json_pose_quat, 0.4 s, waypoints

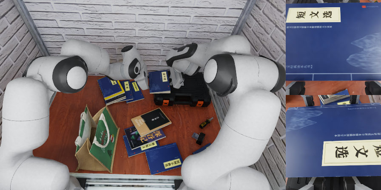R 616 -234 142, -3 36 -93, 100 2 -3, 25. L 610 -82 138, 3 -42 -91, -100 -3 -2, 78. Camera -115 -40 891, 63 -1 -78, 1 -100 3
{"right": {"position": [0.616, -0.234, 0.142], "rotation": [0.139, -0.689, -0.702, -0.117], "gripper": 0.025}, "left": {"position": [0.610, -0.082, 0.138], "rotation": [0.145, 0.699, -0.682, 0.162], "gripper": 0.078}}

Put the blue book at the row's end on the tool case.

{"right": {"position": [0.618, -0.231, 0.147], "rotation": [0.142, -0.689, -0.698, -0.135], "gripper": 0.026}, "left": {"position": [0.611, -0.129, 0.145], "rotation": [0.154, 0.686, -0.693, 0.159]}}
